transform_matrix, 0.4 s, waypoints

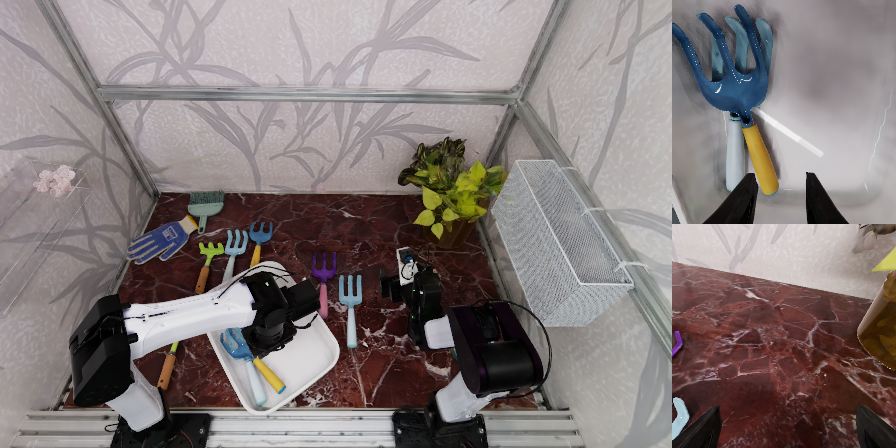R 377 -252 82, 92 16 -36, 21 -97 11, 94. L 163 78 99, 8 13 -99, 55 -83 -7, 35. Camera -135 -66 884, 64 -1 -77, 0 -100 1
right matrix: 0.330 0.206 0.921 0.377 0.172 -0.973 0.155 -0.252 0.928 0.108 -0.357 0.082; gripper: 0.094
left matrix: 0.829 0.554 0.078 0.163 0.542 -0.830 0.133 0.078 0.138 -0.068 -0.988 0.099; gripper: 0.035

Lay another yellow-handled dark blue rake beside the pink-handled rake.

right matrix: 0.330 0.206 0.921 0.377 0.173 -0.973 0.155 -0.252 0.928 0.108 -0.356 0.082
left matrix: 0.694 0.718 0.052 0.116 0.705 -0.693 0.152 0.069 0.145 -0.069 -0.987 0.071; gripper: 0.036
